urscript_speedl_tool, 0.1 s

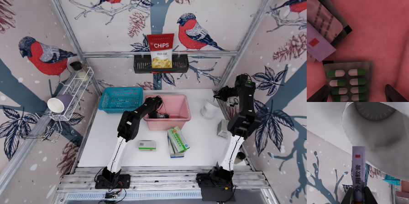R 462 675 637, -40 77 50, -64 15 -75, 14. L 1 865 516, 7 100 -5, -1 -4 -100, 76. Camera 886, 0 76 65, 100 0 0

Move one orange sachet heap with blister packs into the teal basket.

speedl(in_tool([0.000, 0.000, 0.000, 0.00, 0.00, 0.00]), a=5) # right
rq_move(224) # right
speedl(in_tool([-0.003, -0.002, 0.004, 0.00, 0.00, 0.00]), a=5) # left
rq_move(36) # left
